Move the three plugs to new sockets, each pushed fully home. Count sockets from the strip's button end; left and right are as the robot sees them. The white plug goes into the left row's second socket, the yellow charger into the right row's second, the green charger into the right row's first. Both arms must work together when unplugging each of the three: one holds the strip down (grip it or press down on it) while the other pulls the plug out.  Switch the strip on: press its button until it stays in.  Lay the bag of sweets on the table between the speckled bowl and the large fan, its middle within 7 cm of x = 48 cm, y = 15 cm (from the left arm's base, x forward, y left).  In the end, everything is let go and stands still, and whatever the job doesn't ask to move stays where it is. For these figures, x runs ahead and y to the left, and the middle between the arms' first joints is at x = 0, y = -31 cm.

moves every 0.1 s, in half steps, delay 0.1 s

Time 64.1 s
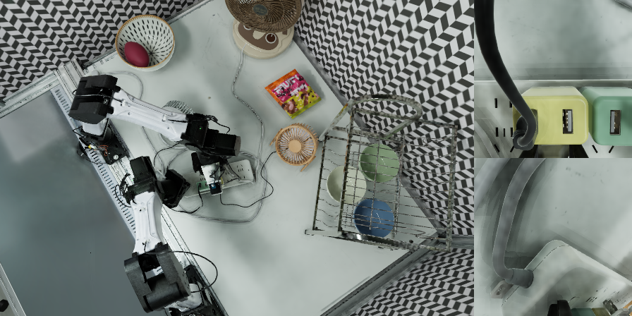C579 R461767278543588522544459580000 L484762285511592462403503478021

R498528470483500502500 L502492501
R498528470483500502500 L504498502
R498528470483500502500 L505504503
R498528470483500502500 L505504503
R498528470483500502500 L505502503
R498528470483500502500 L504502502
R498528470483500502500 L504502502
R498528470483500502500 L504504502
R498528470483500502500 L505502503
R498528470483500502500 L505502503
R498528470483500502500 L504502502
R498528470483500502500 L504504502
R498528470483500502500 L504502502
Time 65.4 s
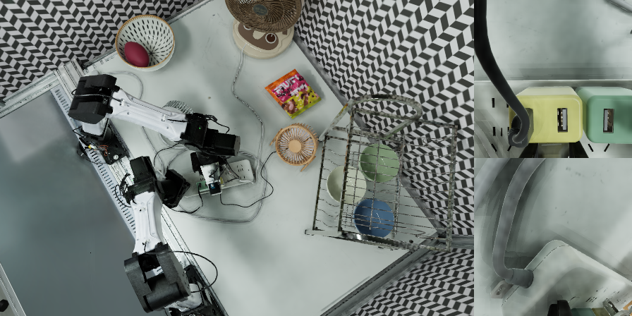C579 R461767278543588522544459580000 L483761285511592462403502478021

R498528470483500502500 L504502502
R498528470483500502500
R498528470483500502500
R498528470483500502500
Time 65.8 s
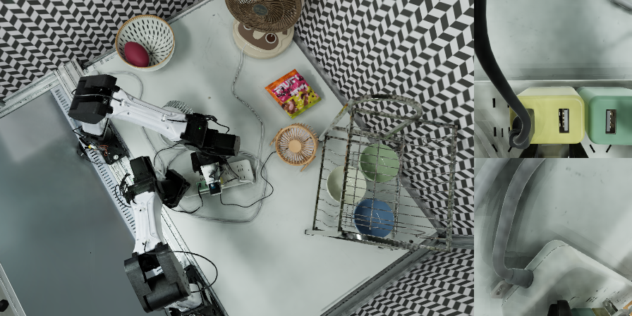C579 R461767278543588522544459580000 L483761285511592462403503478021

R498528470483500502500
R498528470483500502500
R498528470483500502500
R498528470483500502500
R498528470483500502500
R498528470483500502500 L502500501
R498528470483500502500 L504500502
R498528470483500502500 L504500502
R498528470483500502500
R498528470483500502500
R498528470483500502500
R498528470483500502500
R498528470483500502500
R498528470483500502500
R498528470483500502500
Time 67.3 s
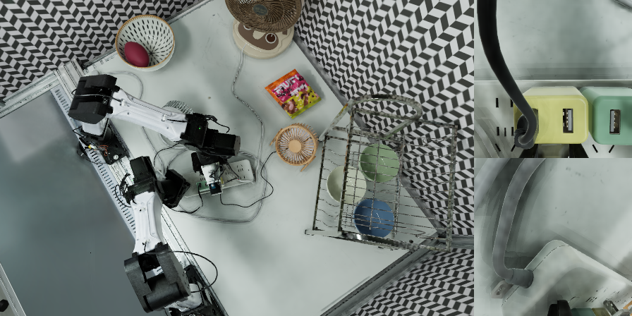C579 R461767278543588522544459580000 L484761285512592462403504478021

R498528470483500502500
R498528470483500502500
R498528470483500502500
R498528470483500502500 L500504500
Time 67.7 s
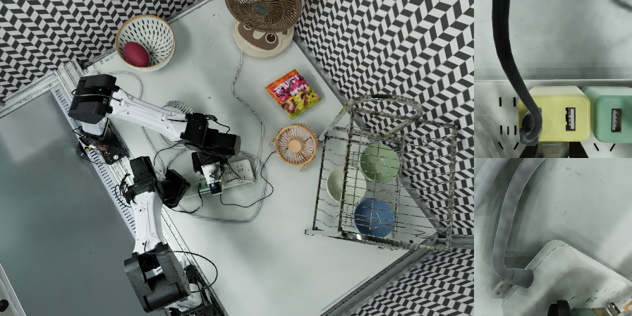C579 R461767278543588522544459580000 L484761285512592463403504478021

R498528470483500502500 L500504500
R498528470483500502500
R498528470483500502500
R498528470483500502500
R498528470483500502500
R498528470483500502500
R498528470483500502500 L498506499
R498528470483500502500 L496512500501500503490
R498528470483500502500 L496518500
R498528470483500502500 L494520499502500505490
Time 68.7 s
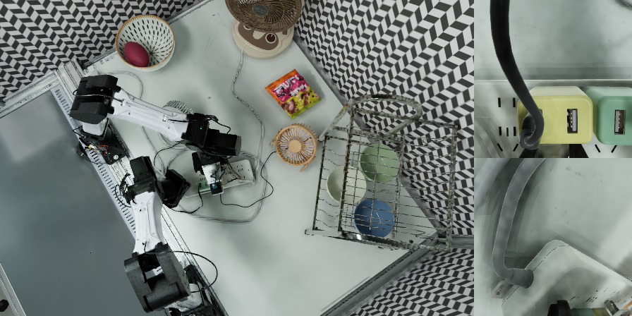C579 R461767278543588522544459580000 L484762285512592463403503478021

R498528470483500502500 L493522501
R498528470483500502500 L491520500502500505490
R498528470483500502500 L493514501
R498528470483500502500 L493514501
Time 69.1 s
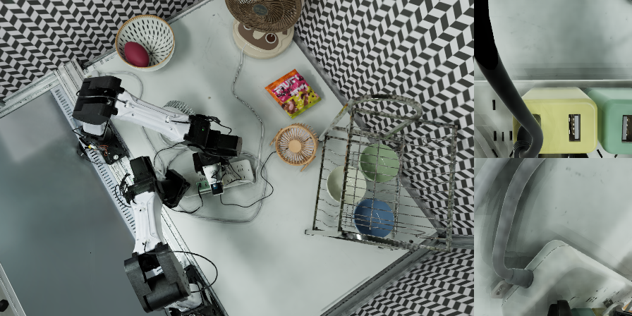C579 R461767278543588522544459580000 L484763285510592463403502478021

R498528470483500502500 L493514501
R498528470483500502500 L493514501
R498528470483500502500 L493514501
R498528470483500502500 L493514501
R498528470483500502500 L493514501
R498528470483500502500 L493512501
R498528470483500502500 L493512501
R498528470483500502500 L493512501
R498528470483500502500 L493512501
R498528470483500502500 L493512501
R498528470483500502500 L494512504
R498528470483500502500 L494512504
R498528470483500502500 L494512504
R498528470483500502500 L494490504503500499490
R498528470483500502500 L493468501500500496490
R498528470483500502500 L493468501
R498528470483500502500 L493470501
R498528470483500502500 L493472501
R498528470483500502500 L493474501
R498528470483500502500 L493480501
R498528470483500502500 L493484501
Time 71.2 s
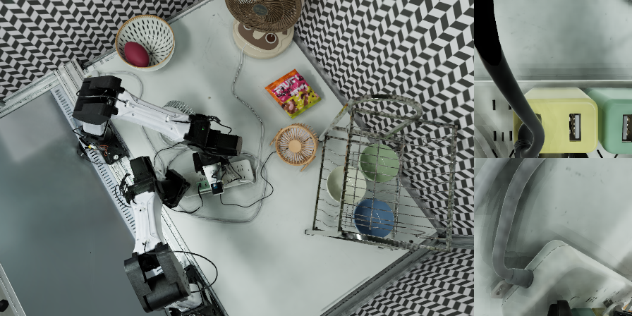C579 R461767278543588522544459580000 L484763285511592462403502477021

R498528470483500502500 L493484501
R498528470483500502500 L493484501
R498528470483500502500 L493484501
R498528470483500502500 L493484501
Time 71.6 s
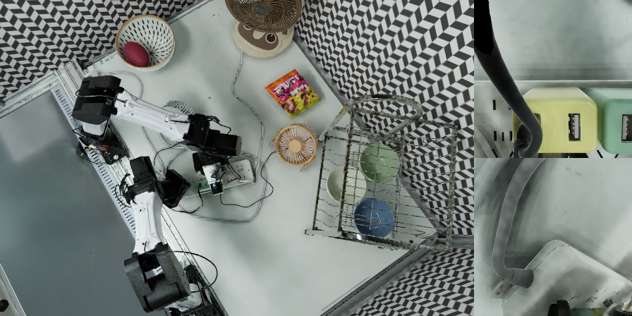C579 R461767278543588522544459580000 L484763285511592462403503477021

R498528470483500502500 L495484502
R498528470483500502500 L495484502
R498528470483500502500 L496484500
R498528470483500502500 L497484501
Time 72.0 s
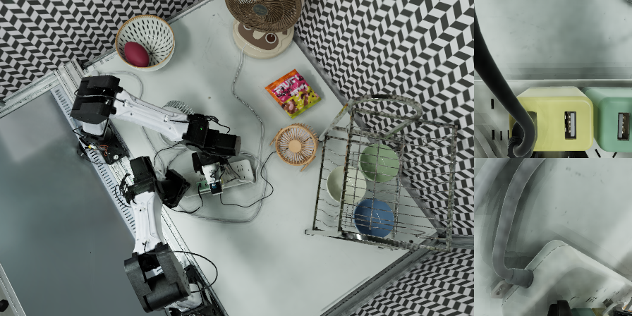C579 R461767278543588522544459580000 L483763286511592462403502477021

R498528470483500502500 L503484499
R498528470483500502500 L505488498
R498528470483500502500 L505492498
R498528470483500502500 L507496499
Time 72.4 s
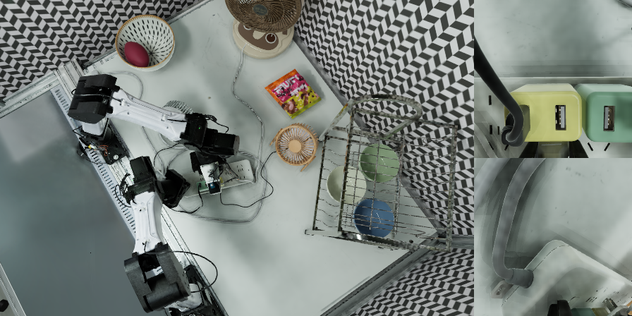C579 R461767278543588522544459580000 L483762286511592462403502478021

R498528470483500502500 L507496499
R498528470483500502500 L507496499
R498528470483500502500 L507496499
R498528470483500502500 L507496499
R498528470483500502500 L507496499
R498528470483500502500 L505496498
R498528470483500502500 L505498498
R498528470483500502500 L504498500
R498528470483500502500
R498528470483500502500
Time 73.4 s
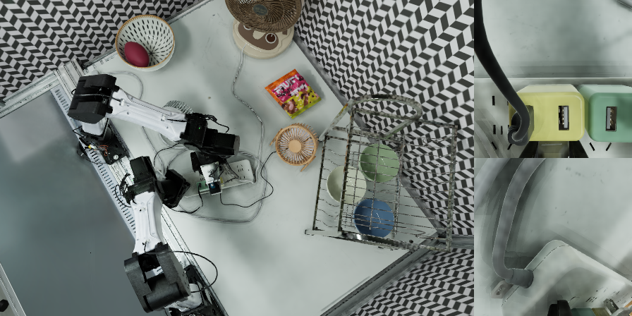C579 R461767278543588522544459580000 L483761286512592462403503477021

R498528470483500502500
R498528470483500502500
R498528470483500502500 L500506500
R498528470483500502500 L503508499
R498528470483500502500 L501508498
R498528470483500502500 L500508500
R498528470483500502500 L500508500
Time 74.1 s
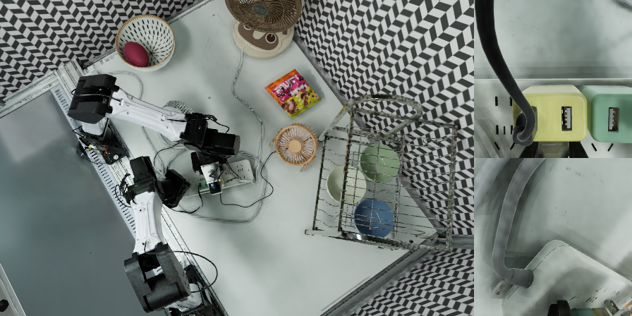C579 R461767278543588522544459580000 L484761286512592462403504477021

R498528470483500502500 L500508500
R498528470483500502500 L500508500
R498528470483500502500 L498508499
R498528470483500502500 L497508501
R498528470483500502500 L497510501
R498528470483500502500 L496510500
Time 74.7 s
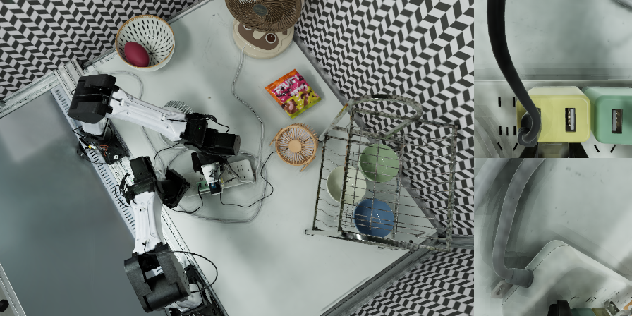C579 R461767278543588522544459580000 L484761285513592462403504477021

R498528470483500502500 L496508500
R498528470483500502500 L496508500
R498528470483500502500 L496508500
R498528470483500502500 L496508500
R498528470483500502500 L495512502502500505490
R498528470483500502500 L493516501502500505490
R498528470483500502500 L493518501503500508490
R498528470483500502500 L493516501502500505490
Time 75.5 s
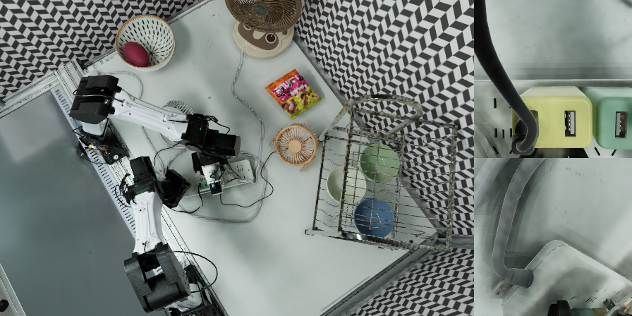C579 R461767278543588522544459580000 L484763285512592462403503477021

R498528470483500502500 L493514501502500505490
R498528470483500502500 L495512502502500505490
R498528470483500502500 L495512502502500505490
R498528470483500502500 L495512502
R498528470483500502500 L495512502
R498528470483500502500 L495512502
R498528470483500502500 L495512502
R498528470483500502500 L495512502
R498528470483500502500 L495510502
R498528470483500502500 L495510502
R498528470483500502500 L495510502
R498528470483500502500 L495510502
R498528470483500502500 L495510502
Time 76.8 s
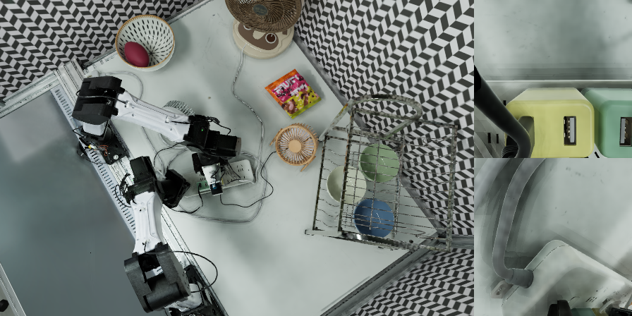C579 R461767278543588522544459580000 L484764285510592462403502477021

R498528470483500502500 L495510502
R498528470483500502500 L495510502
R498528470483500502500 L494514504502500501490
R498528470483500502500 L492518503502498496490
R498528470483500502500 L492522503503498499490
R498528470483500502500 L491522504
R498528470483500502500 L491518504
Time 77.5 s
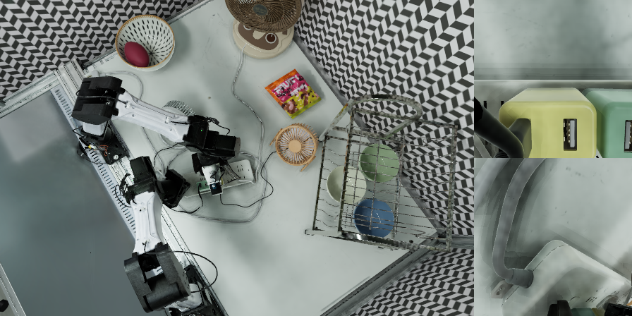C579 R461767278543588522544459580000 L483766285511592462403502477021

R498528470483500502500 L489520503
R498528470483500502500 L489520503503498508490
R498528470483500502500 L490522506502498514490
R498528470483500502500 L490522506502500514490
R498528470483500502500 L490520506503500513490
R498528470483500502500 L488522505504500502490
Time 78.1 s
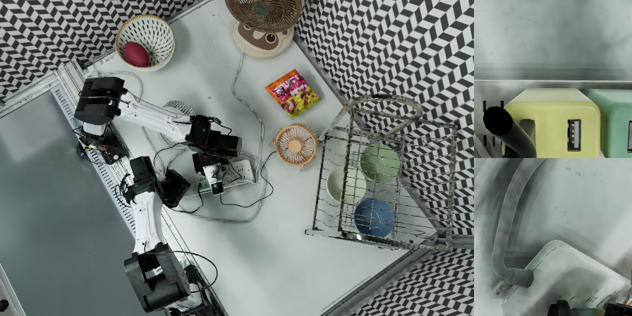C579 R461767278543588522544459580000 L484766285509592462403499476021

R498528470483500502500 L488522505505500494490
R498528470483500502500 L487522504508500488490
R498528470483500502500 L487520504509502487490
R498528470483500502500 L487520503509502491490
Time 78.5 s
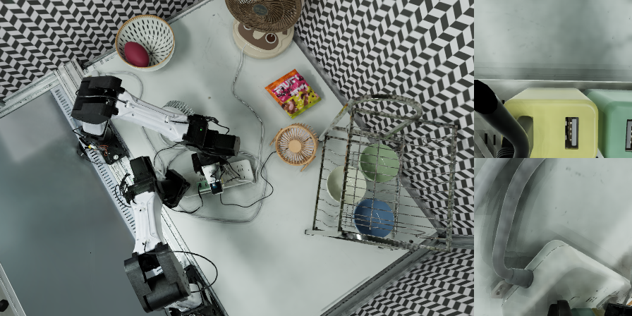C579 R461767278543588522544459580000 L483765285513591461403503475021

R498528470483500502500 L487522503509502496490
R498528470483500502500 L487522503507504504490
R498528470483500502500 L489522503505504512490
R498528470483500502500 L496506500504504509490
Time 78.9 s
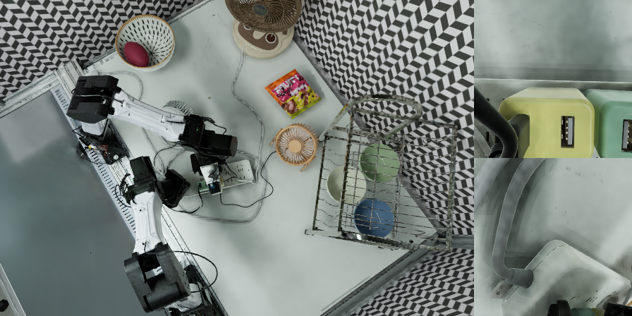C579 R461767278543588522544459580000 L483765285515591462403505474021

R498528470483500502500 L499492497503504504490
R498528470483500502500 L499492497
R498528470483500502500 L499492497
R498528470483500502500 L499492497
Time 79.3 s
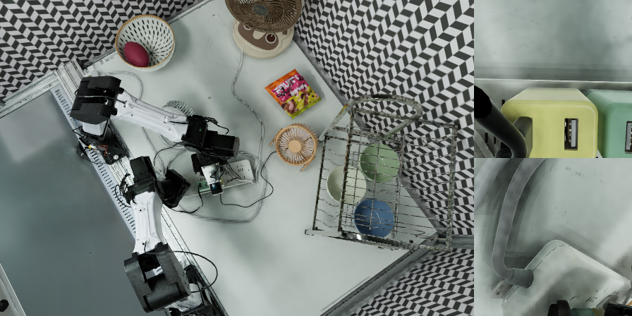C579 R461767278543588522544459580000 L483765285513592462403503474021

R498528470483500502500 L499492497
R498528470483500502500 L501492498
R498528470483500502500 L500494500
R498528470483500502500 L500494500
R498528470483500502500 L500494500
R498528470483500502500 L500494500
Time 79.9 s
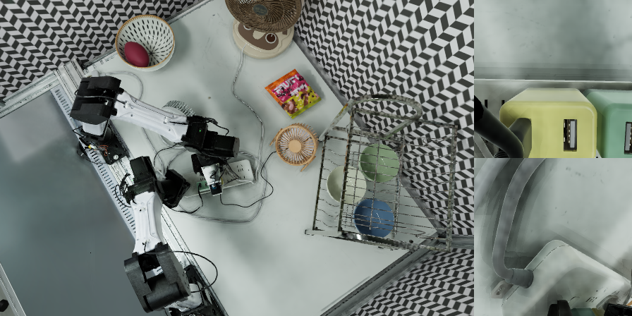C579 R461767278543588522544459580000 L483765285513592463403503475021

R498528470483500502500 L500494500
R498528470483500502500 L500494500
R498528470483500502500 L500494500
R498528470483500502500 L500494500
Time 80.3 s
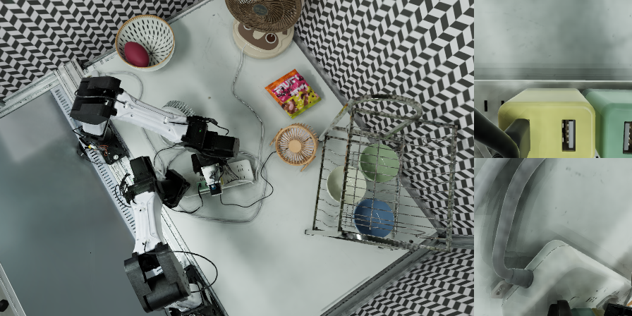C579 R461767278543588522544459580000 L483765285513592463403504476021

R498528470483500502500 L500494500498500499524
R498528470483500502500 L500494500498500499524
R498514486492500503500 L501472503498498499516
R500500500500500500500 L505450503
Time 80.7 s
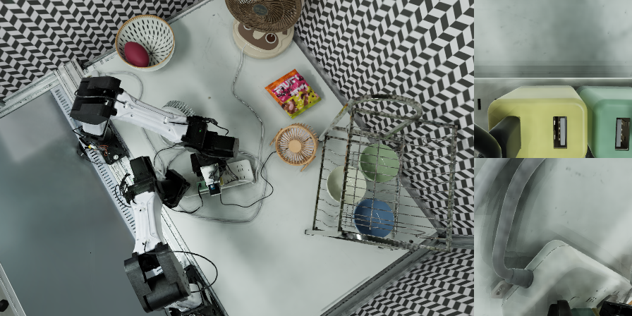C579 R461767278543588522544459580000 L482766286511593464403502477044

R500494500 L513416514505502491500
R498488499 L520390526513508484500
R498480499 L530384542531518475500
R498470499 L532392559547526470500
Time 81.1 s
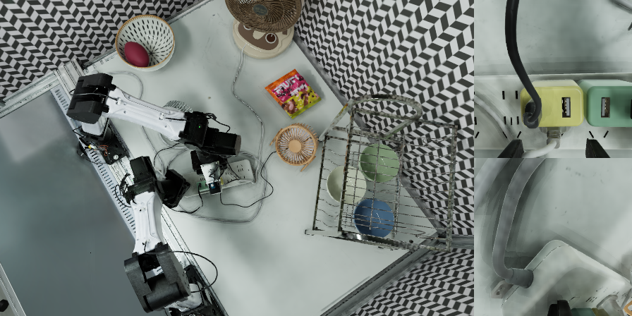C579 R461767278543588522544459580000 L485755287513593466402506480044

R512468508483496498500 L529416567553528471500
R522468518467494494500 L523432566554528474500
R527474527465492493500 L516446556545522478500
R525484522468490492500 L516452547537518481500
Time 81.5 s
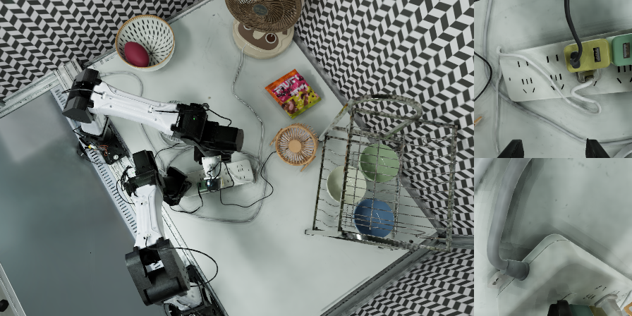C579 R463766280543590512544468584000 L490743294522596485402522498044

R514484503477490493500 L513462531524510483500
R506480501487492495500 L512470520514504487500
R504478502496494495500 L510476512507500490500
R504478505 L510478507503498490500
